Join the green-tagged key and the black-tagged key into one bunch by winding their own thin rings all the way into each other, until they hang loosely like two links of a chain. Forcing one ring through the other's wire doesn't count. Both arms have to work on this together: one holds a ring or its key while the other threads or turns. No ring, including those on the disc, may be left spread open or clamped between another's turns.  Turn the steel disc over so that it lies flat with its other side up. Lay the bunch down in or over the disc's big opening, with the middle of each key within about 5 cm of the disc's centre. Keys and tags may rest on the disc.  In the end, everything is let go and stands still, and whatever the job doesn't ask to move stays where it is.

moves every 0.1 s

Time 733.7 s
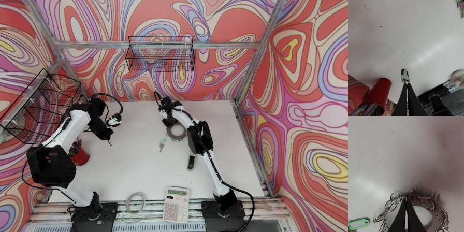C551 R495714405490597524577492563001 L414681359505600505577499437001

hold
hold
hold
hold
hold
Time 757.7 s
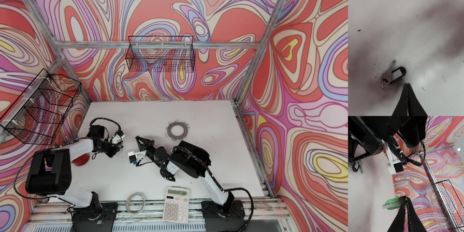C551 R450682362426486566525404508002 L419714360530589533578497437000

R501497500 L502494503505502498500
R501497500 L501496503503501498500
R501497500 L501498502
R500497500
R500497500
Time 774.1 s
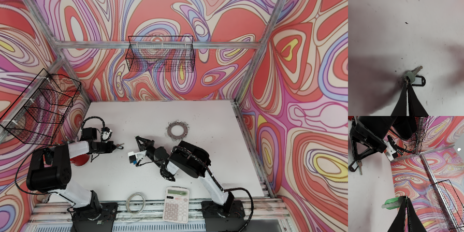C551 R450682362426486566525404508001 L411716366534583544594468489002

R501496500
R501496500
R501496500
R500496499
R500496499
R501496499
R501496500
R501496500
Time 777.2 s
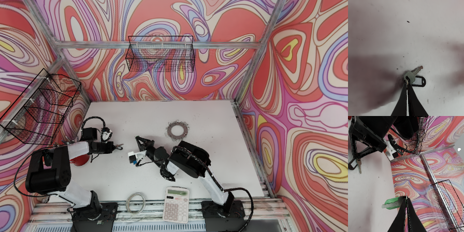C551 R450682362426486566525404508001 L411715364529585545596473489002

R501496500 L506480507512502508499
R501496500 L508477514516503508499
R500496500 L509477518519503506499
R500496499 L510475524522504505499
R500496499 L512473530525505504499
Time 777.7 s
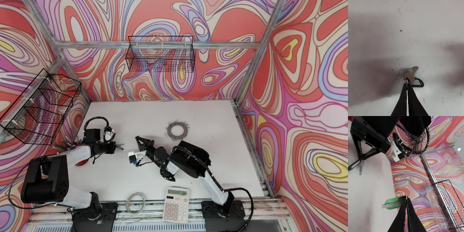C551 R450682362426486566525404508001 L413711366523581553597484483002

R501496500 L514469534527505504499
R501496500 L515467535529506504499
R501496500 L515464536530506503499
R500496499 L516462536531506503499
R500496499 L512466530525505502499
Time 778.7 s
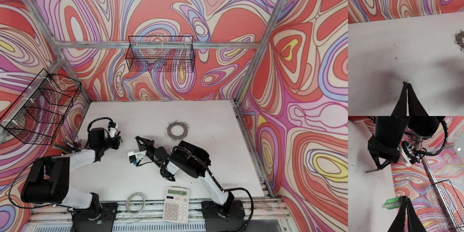C551 R450682362426486566525404508001 L419702376522563574596498473002

R501495500 L504488509508502499499
R501496500 L504490508507502499499
R501496500 L504492506505502499499
R500496499 L503496503503502499499
R500496499 L503498501
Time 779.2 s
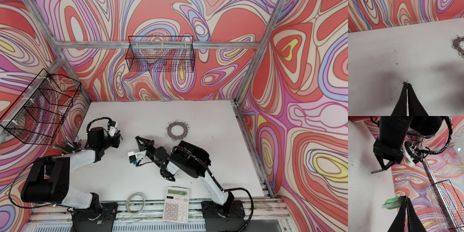C551 R450682362426486566525404508001 L419699379523558578596499472002

R501496500
R501496500
R501496500 L500502499
R501495500
R500496499
R500496499
R501496500
R501496500
R500496499
R500496499
R501496500
R501496500
R501496500
R500496499
R501496499 L499507496501501499499
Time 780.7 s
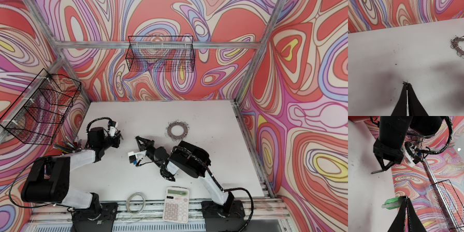C551 R450682362426486566525404508001 L420699378524558578596499471002

R501496500 L498513493503503499499
R501496500 L497517489505504498499
R501496500 L494513491507502498499
R501495499 L494508492509501498499
R500495499 L495509490508501499499
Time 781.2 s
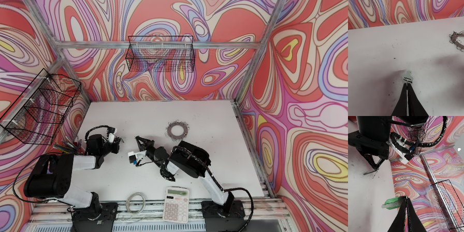C551 R450682362426486566525404508001 L419705374528553580595499468002

R501496500 L495514487505501499499
R501496500 L496518485503501499499
R501496500 L498517488
R500495499 L498507494
R500496499 L497495503507500500499
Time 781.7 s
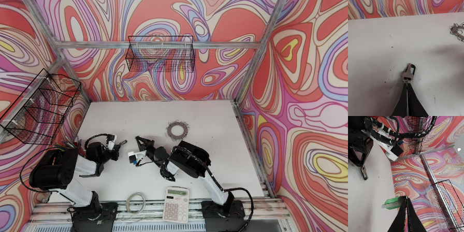C551 R450682362426486566525404508001 L418713367529553580595497468002

R501496499 L496495503506500500499
R501496500 L497499501504500500499
R501495500 L496499501504500500499
R501495500 L497500501504500500499
R500496499 L497501500504500500499
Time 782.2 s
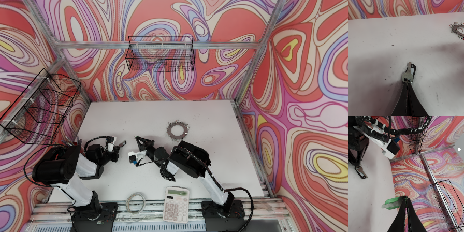C551 R450682362426486566525404508001 L417715366529552581595498468002

R500496499 L497500501504500500499
R501496499 L497499501503500500499
R501496500 L497499501
R501496500 L498499501
R501496500 L498499501
R500496499 L498500501
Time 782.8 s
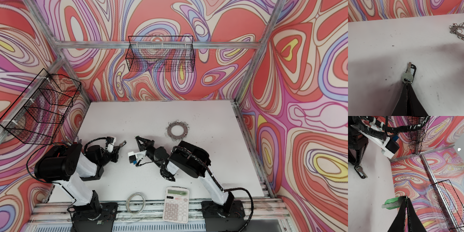C551 R450682362426486566525404508001 L417715366529550582594499467002

R500496499 L498500501
R501496500
R501496500
R501496500
R500496499
R500496500
R501496500
R501495500
R501496500
R500496499
R500495499
R501496500
R501496500
R501496500
R500496499
R500496499
R501496500
R501496500
R501496500
R500496499
R500496499
R501496500
R501495500 L500502500
R501496500
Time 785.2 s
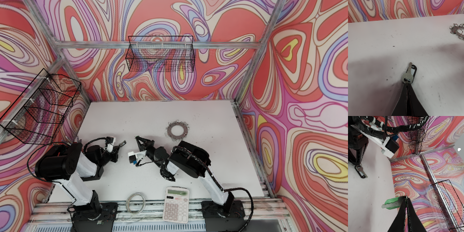C551 R450682362426486566525404508001 L416715367529549582595499467002

R500496499
R500496499 L500501499499500500514
R501496500 L500501499499500500508
R501496500 L500502499499500500505
R501496500
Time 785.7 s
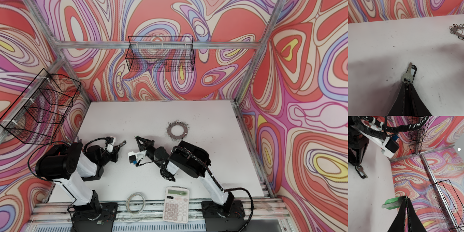C551 R450682362426486566525404508001 L416715367529549582594499467008

R500496499
R500496499
R501496500
R501495500
R501496500
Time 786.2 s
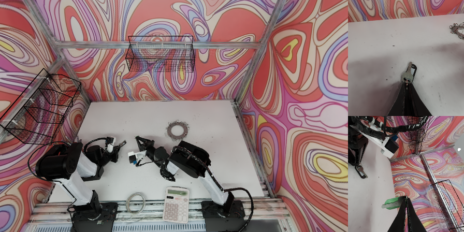C551 R450682362426486566525404508001 L416716366529549582594499467008

R500496499
R500496499
R501496500
R501496500
R501495500
R501496500
R500495499
R500496499
R501496500
R501496500
R501496500
R500496499
R500496499
R501496500
R501496500
R501496500
R500496499
R501496500
R501496500
R501496500
R500496499
R500496499
R501495500
R501496500 L500499500493500502506
R500496499 L500499500486500505506
R500496499 L500498501479499507500
R501496500 L500501499475499509500
R501496500 L501509493470499509500
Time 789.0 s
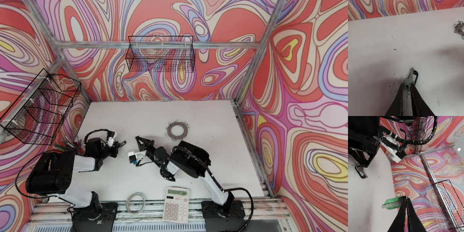C551 R450682362426486566525404508001 L416712370526561575594500467014

R501496500 L499515486467499510500
R500495499 L498514485467498510500
R500496499 L498510485468499510500
R501496500 L498507486469499510500
R501495500 L498509485468499511500
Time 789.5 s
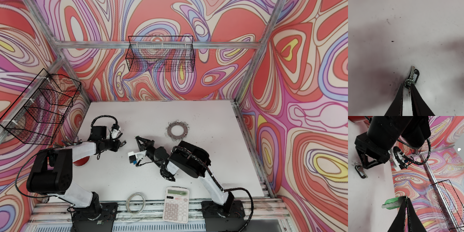C551 R450682362426486566525404508001 L417713372519584551595499468014

R501496500 L498510483468499511500
R500496499 L498508482468499511500
R501496499 L498507481469499511500
R501496500 L497505481469499511500
R501496500 L497504481468499511500
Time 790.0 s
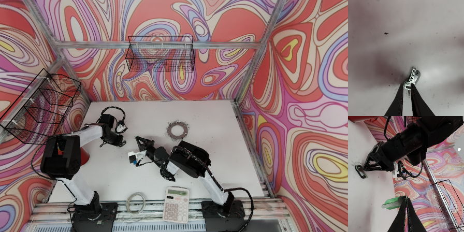C551 R450682362426486566525404508001 L417714373510597522594498467014

R501496500 L497502480468498511500
R500496499 L497501479468498512500
R500496499 L497499477468498512500
R501496500 L497498476467498512500
R501496500 L496497475467498512500
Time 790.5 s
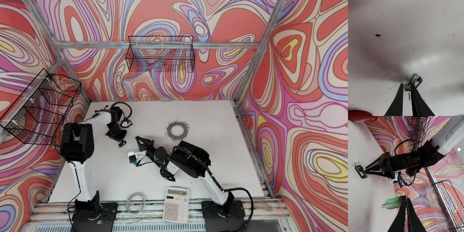C551 R450682362426486566525404508001 L418716375500600493594498467014

R500496499 L495496474467499513500
R500495499 L495495471466499513500
R501496500 L495493470472499511500
R501496500 L495491469479499509500
R501496500 L495489469484499507500
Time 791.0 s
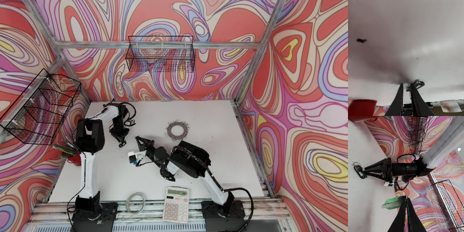C551 R450682362426486566525404508001 L418718375493596471595498468014

R501496500 L496490474488500506500
R500496499 L497492479490500505500
R500495499 L497492482491500505500
R501496500 L497493484492500504500
R501496500 L498494487493500503500
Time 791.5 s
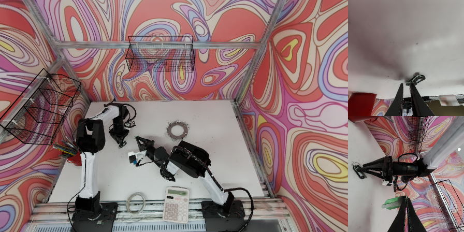C551 R450682362426486566525404508001 L417716371489593465595499468014

R501496500 L498497491495500502500
R500496499 L499498494497500501500
R500496499 L499499497
R501496500
R501496500
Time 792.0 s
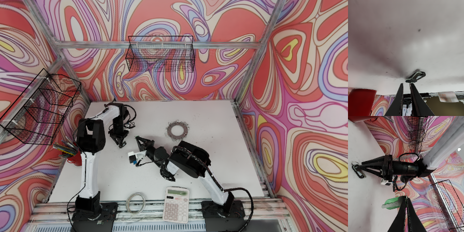C551 R450682362426486566525404508001 L417715369488591461595499468014

R501496500
R500496499
R500496499
R501496500
R501496500
R501496500
R500495499
R500496499
R501496500
R501496500
R501496500
R500496499
R500496499 L502501499
R501496500 L503501499
R501496500 L504500498500498500500
R501496500 L504499498500497500500
R500495499 L504499496499495500500
R501496499 L503499495498493500500
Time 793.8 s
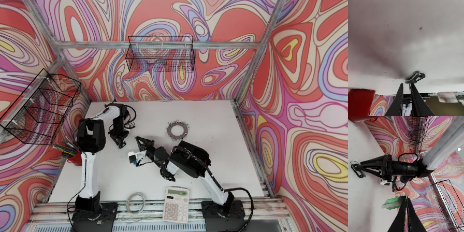C551 R450682362426486566525404508001 L417715368488591461595500470014

R501496500 L503499493498492500500
R501496500 L502499492497492500500
R501495500 L502499492497493500500
R500496499 L502498494497495500500
R500495499 L502498494497497499500
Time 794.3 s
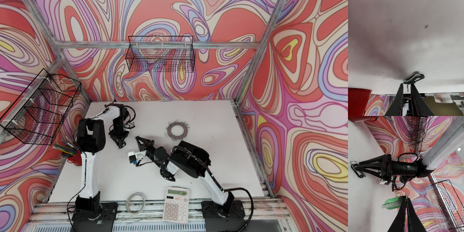C551 R450682362426486566525404508001 L417716367489591460597500475014

R501495500 L501498494497497499500
R501496500 L501498494498498499500
R501496500 L501499495
R500496499 L500499497
R500496499 L500498499
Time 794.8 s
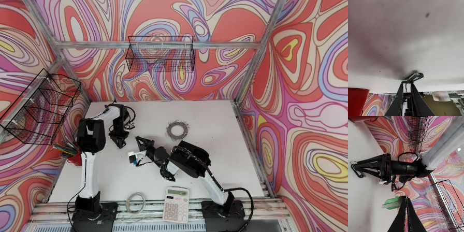C551 R450682362426486566525404508001 L418716366491590457597499477014

R501496500
R501496500
R501496500
R500496499
R500496499
R501496500
R501496500
R501496500
R500496499
R501496499
R501496500
R501496500
R501496500
R500496499
R500496499
R501496500
R501496500
R501496500 L499499500502498500500
R500496499 L499499499504497499500
R500496499 L499500500506495499500
R501496500 L500501502508495499500
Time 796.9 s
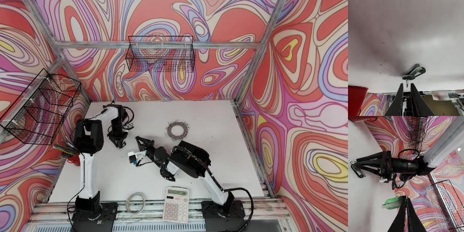C551 R450682362426486566525404508001 L417714364492591459598499479014

R501496500 L501503505509494498500
R501496500 L502504506509494498500
R500496499 L502505507507495498500
R500496499 L503505508505497499500
R501496500 L503505507503498499500
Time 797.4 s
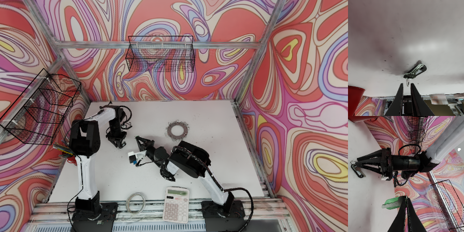C551 R450682362426486566525404508001 L417714364495593464599500484014

R501496500 L503505505
R501496500 L503505504
R500496499 L502504503
R500496499 L501504502
R501496500 L501503500
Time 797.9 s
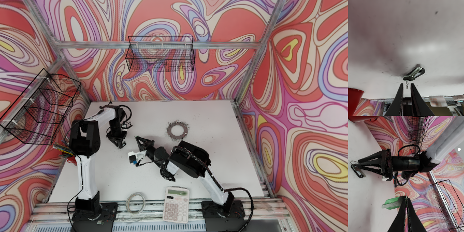C551 R450682362426486566525404508001 L417715366496594467599499485014

R501496500 L501503499
R501496500 L500502499
R500495499 L500502498
R500496499 L500502498
R501496500 L500502498
R501496500 L500502499
R501495500
R500495499
R501496500
R501496500
R501496500
R500496499
R500496499
R501496500
R501496500
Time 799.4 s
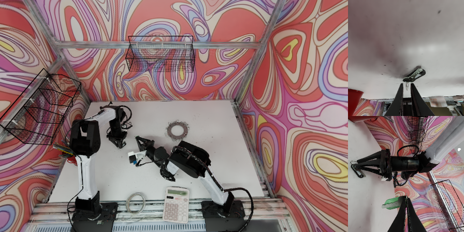C551 R450682362426486566525404508001 L417715366496594466599499486014

R500496499
R500496499
R501496500 L500500500500506498500
R501496500 L501500500500512496500
R501496500 L501500500499515495500
R500496499 L500500500499515495500
R500496499 L500500500500511496487
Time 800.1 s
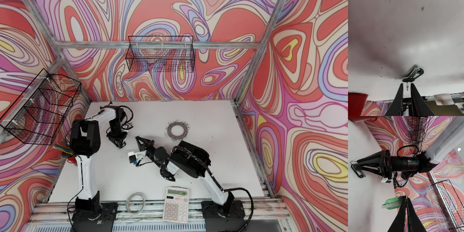C551 R450682362426486566525404508001 L417715365496594466597495475009

R501496500 L500500500500507498487
R501496500 L500500500500504499500
R501496500 L499500500500503499500
R500496499
R500496499
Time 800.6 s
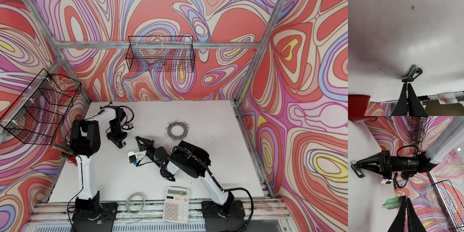C551 R450682362426486566525404508001 L417715365496594466595494471002

R501496500
R501496500
R501496500
R500496499
R501496500
R501495500
R501496500
R500496499
R500496499
R501496500
R501496500
R501496500
R500496499
R500496499
R501496500
R501496500
R501495500
R500496499
R500496499
R501496500
R501496500
R501496500
R500496499
R500496499
R501496500
R501496500 L501494501503503500499
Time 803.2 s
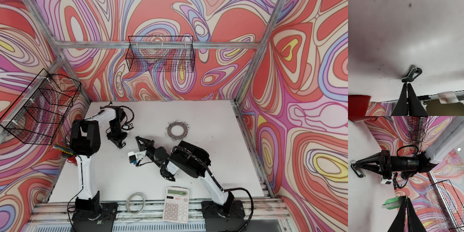C551 R450682362426486566525404508001 L417715365496594466595493469002

R501495500 L501489501506505499499
R500496499 L501482503508508498499
R501496499 L502475508511510497499
R501496500 L505466513515513496499
R501496500 L507460513517516495499
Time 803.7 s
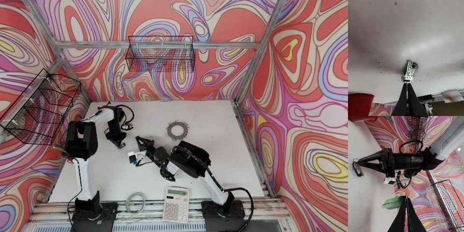C551 R450682362426486566525404508001 L417712364496595470592492463002

R501496500 L510457513518518495499
R500496499 L511456514518519495499
R500496499 L514458514517518495499
R501496499 L515459513516517495499
R501496500 L518459512513513497499
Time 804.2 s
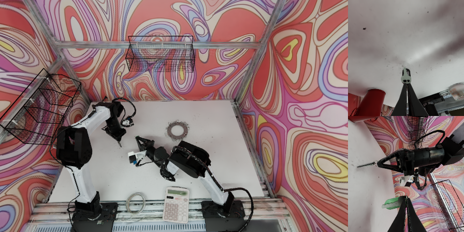C551 R450682362426486566525404508001 L422698367498599489582496442002

R501496500 L520458512510508498499
R496495503 L523457513508505498499
R492495505 L524456511506503498499
R488495508 L523460507504502498499
R487498509 L521467504
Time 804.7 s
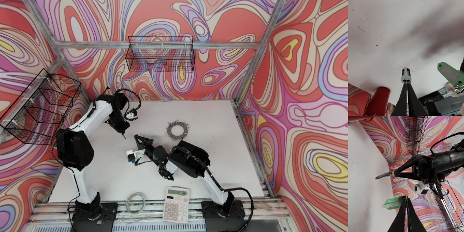C551 R448680364427483566528404506001 L431684371499600499577500436002

R490503507 L516477501
R489507508499500497499 L510487500
R487509509498500496499 L505492500
R485510510498500496499 L503494501
R485513510497500494499 L503493504
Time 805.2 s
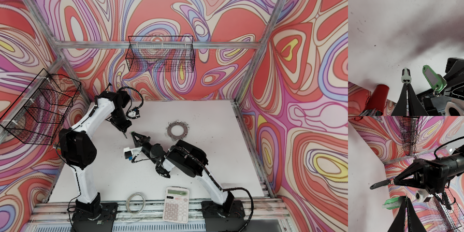C551 R444676366428477565533405503001 L433682370499600496577498436002

R486517509496500493499 L503493505
R487520509495500492499 L503493505503499499499
R487523509494500491499 L503494505
R486525510494500490499 L502496503
R487526509493500489499 L502498502
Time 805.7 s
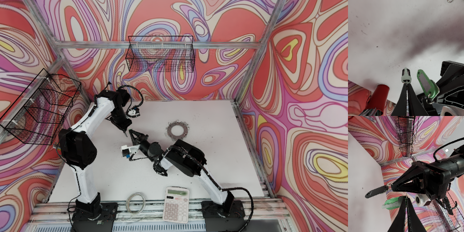C551 R442673368429473565536407500001 L434680372500600498577499437002

R488528508493500488499
R490531507492500488499
R491533506492500487499
R491534506492500487499
R491533506492500487499
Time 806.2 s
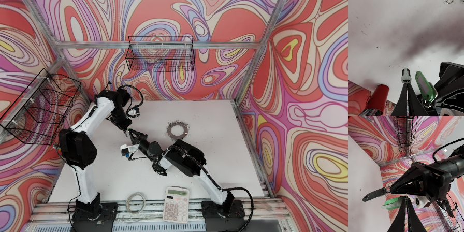C551 R441672368429472565537407500001 L434680372500600498577499437002

R491533506492500487499
R492532506492500487499
R493531505492500488499
R494529504493500488499
R494525503494500490499
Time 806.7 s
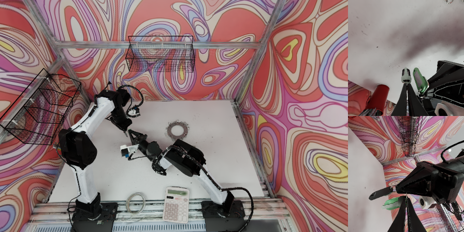C551 R440676369428477565532405502001 L434680372500600498577499437002

R495521502495500492499
R497516502496500494499
R498511502497500496499
R499506501498500497499
hold
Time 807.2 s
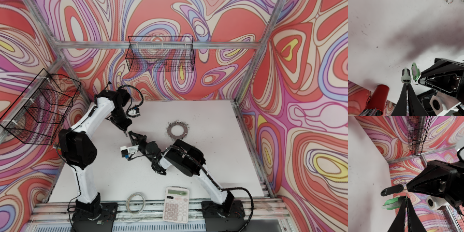C551 R439681369427485566526404507001 L434680372500600498577499437002

hold
R501497500
R501496500
R501496499
R500496499
R500496499
R501496500
R501496500
R501496500
R500496499
R499495500
R498494501
R496493503
R495492504
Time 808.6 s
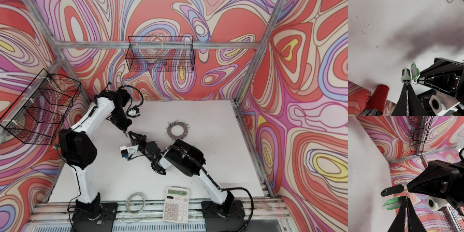C551 R439681370427485566526404507001 L434680372500600498577499437002

R496494503
R497498502
R498501501
R498501501
R498500501
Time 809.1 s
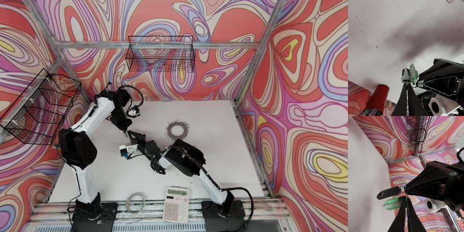C551 R438680370427484566526404506001 L434680372500600498577499437002

hold
hold
hold
hold
hold
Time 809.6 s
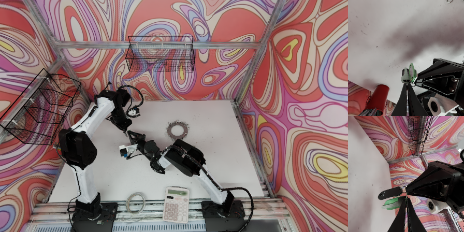C551 R438680370427485566525403507001 L434680372500600498577499437002

R500498500
R501498500
R501498500
R500498500
R500498500
R500498500
R501498500
R500498500
R500498499
R500498499
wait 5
R500498501
R499499502
R498499502
R496499502
R496499502
R497499502
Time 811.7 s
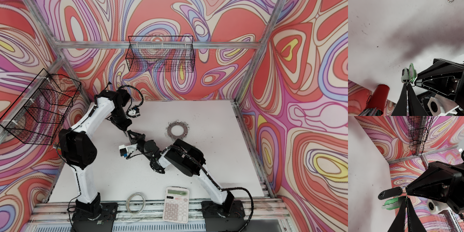C551 R437680370426486566525403507001 L434680372499600498577500437002

R498499502
R498499501
R498499501
R498499501
L502499499
